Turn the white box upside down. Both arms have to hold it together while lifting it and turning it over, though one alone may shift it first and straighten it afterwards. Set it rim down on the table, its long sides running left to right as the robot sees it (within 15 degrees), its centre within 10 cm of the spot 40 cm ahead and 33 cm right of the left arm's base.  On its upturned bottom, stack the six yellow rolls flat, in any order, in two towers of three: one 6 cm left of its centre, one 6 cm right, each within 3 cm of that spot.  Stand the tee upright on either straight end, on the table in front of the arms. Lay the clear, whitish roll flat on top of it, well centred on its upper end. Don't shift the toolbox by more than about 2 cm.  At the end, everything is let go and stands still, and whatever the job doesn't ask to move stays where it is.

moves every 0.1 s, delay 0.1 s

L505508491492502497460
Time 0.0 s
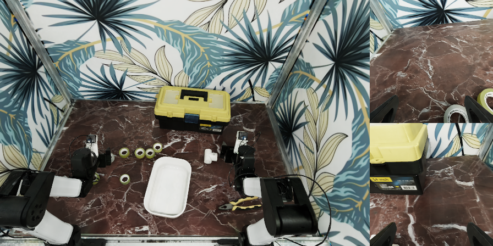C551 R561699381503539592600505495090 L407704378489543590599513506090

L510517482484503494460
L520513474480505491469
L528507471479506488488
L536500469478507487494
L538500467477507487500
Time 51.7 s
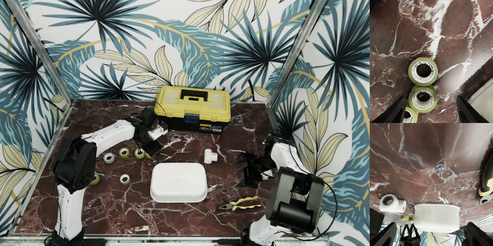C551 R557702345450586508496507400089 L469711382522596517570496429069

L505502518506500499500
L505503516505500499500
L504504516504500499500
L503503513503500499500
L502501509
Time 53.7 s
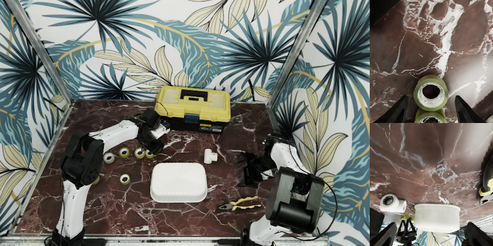C551 R557702345450586508496507400089 L471717388523595521570498428065

L504500505
L503497504
L502497503
L502498502
L502498501
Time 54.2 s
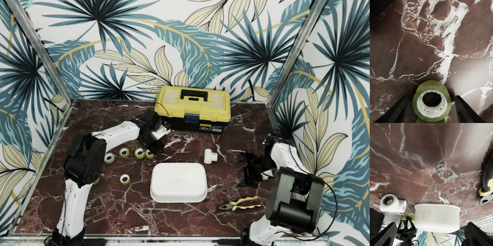C551 R557702345450586508496507400089 L472719389523595521570499428065

L501498501
hold
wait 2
L500499500500499500492
L500499500500499500492
L500499500500499500484
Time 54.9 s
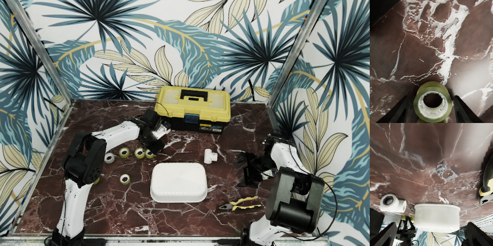C551 R557702345450586508496507400089 L472719389524595522570499428059

L500499500500500500484
L501499500500500500484
L500499500500500500484
L500499500500500500484
L500499499500500500492
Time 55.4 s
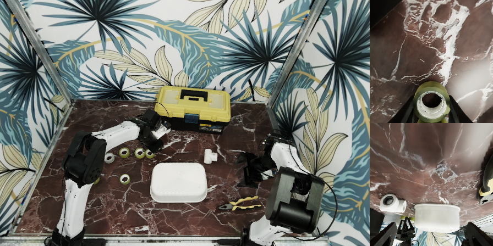C551 R557702345450586508496507400089 L472719389523595522570499429044

L500499499500500500492
L499499497499500501492
L498499495498500501490
L496489491496500502490
L494479487494500503490
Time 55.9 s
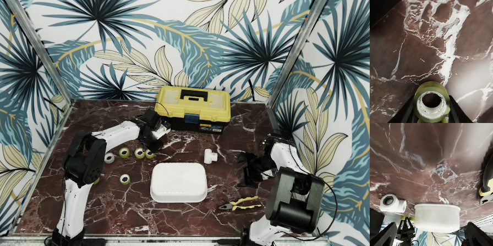C551 R557702345450586508496507400089 L472719389523595521570499429044

L504457480495502503490
L514439471497503502490
L534434457499506501490
L548435446502508499490
L556451437501509499490
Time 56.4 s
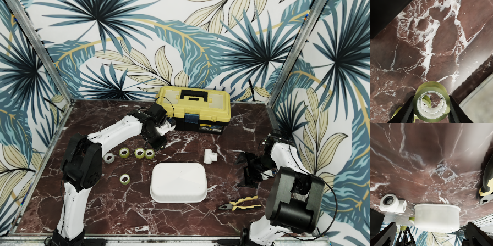C551 R557702345450586508496507400089 L480703382522596519567499426044

L557467434500508500490
L555482436500506500490
L554488439501504499490
L546497447501503499490
L540503456501503498490
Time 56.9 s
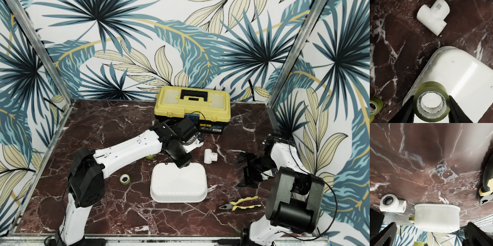C551 R557702345450586508496507400089 L505694358527595516555499416044

L523515475501501500490
L511526488
L501532499
L496533501499498503490
L498522503
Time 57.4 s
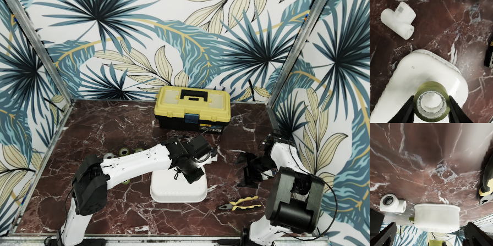C551 R557702345450586508496507400089 L515696344529594516551499414044

L499515503
L498512502
L497513501
L496513500
L495513500499499503490
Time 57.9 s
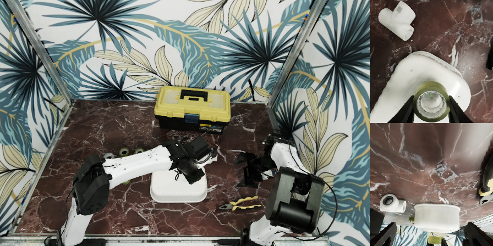C551 R557702345450586508496507400089 L516698345530594517551499414044

L496512500
L497508501
L498504501
hold
hold
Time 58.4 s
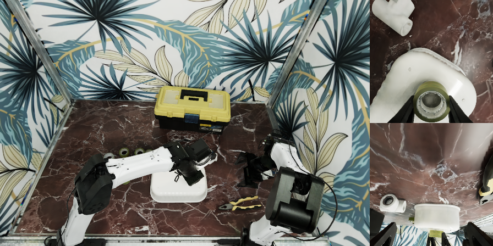C551 R557702345450586508496507400089 L515702345527595516552499414044

hold
hold
L500498500
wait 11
L494485496498503503527
L488472491496505506527
L481460499497513506518
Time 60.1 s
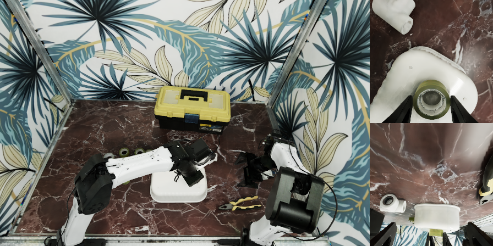C551 R557702345450586508496507400089 L514701345526595515552500414060

L474457506498521505500
L455470521498528504500
L442478530498533503500
L434487537499535499500
L435493538500536496500
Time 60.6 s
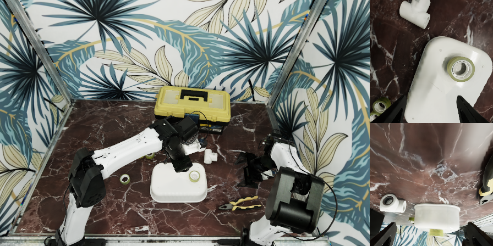C551 R557702345450586508496507400089 L503691354524597510537501407069

L438504536502534493500
L442513535503533492500
L446524531502525492500
L452529531502518492500
L467538520500512494500
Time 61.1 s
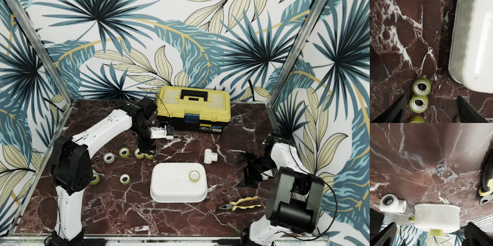C551 R557702345450586508496507400089 L470696376529596503510500400069

L478544511497508496500
L494543502496507497500
L503536498497506496500
L507522498499505496500
L508511498499505496500
